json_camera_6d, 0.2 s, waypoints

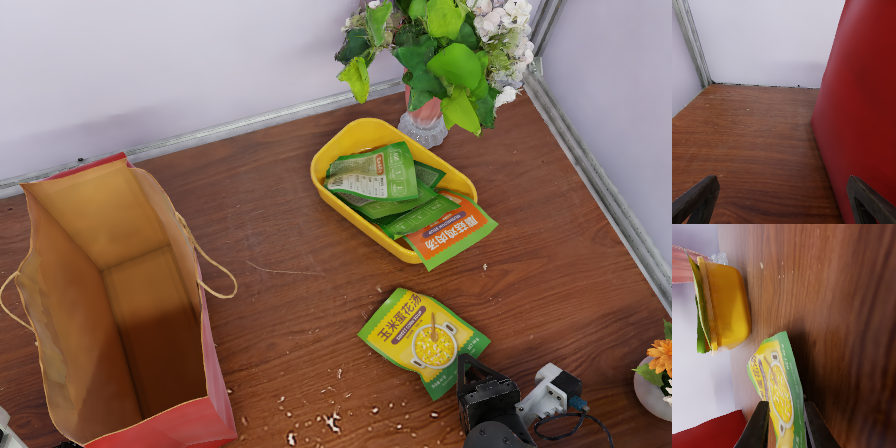R 175 194 726, -19 -52 83, 22 81 55, 27. L -353 209 638, -33 -73 60, 94 -32 11, 93. Camera 774, -1 -46 -89
{"right": {"position": [0.175, 0.194, 0.726], "rotation": [0.958, -0.284, 0.040, 0.216, 0.807, 0.550], "gripper": 0.027}, "left": {"position": [-0.353, 0.209, 0.638], "rotation": [-0.112, -0.604, -0.789, 0.939, -0.324, 0.115], "gripper": 0.093}}

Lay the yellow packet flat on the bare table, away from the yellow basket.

{"right": {"position": [0.180, 0.210, 0.705], "rotation": [0.927, -0.375, -0.007, 0.318, 0.777, 0.543], "gripper": 0.028}, "left": {"position": [-0.359, 0.215, 0.631], "rotation": [-0.112, -0.604, -0.789, 0.939, -0.324, 0.115], "gripper": 0.053}}
